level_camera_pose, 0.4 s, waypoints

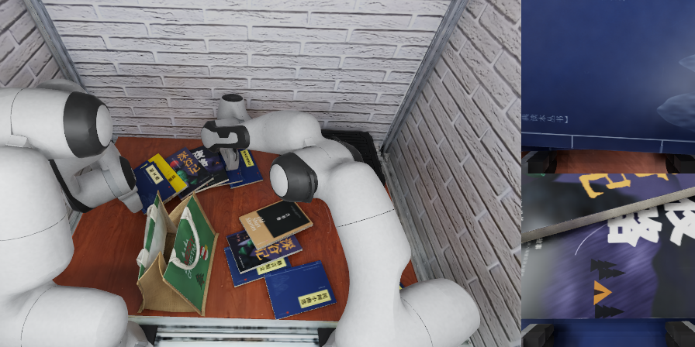R -121 862 770, -16 98 -8, -39 2 92, 78. L -445 875 585, 1 100 1, 66 0 -75, 78. Camera 891, 2 78 63, 100 -3 0
R470715443484598492461502592078 L389719396501600501566500425078

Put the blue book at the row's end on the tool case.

L394719400501600501567500425078
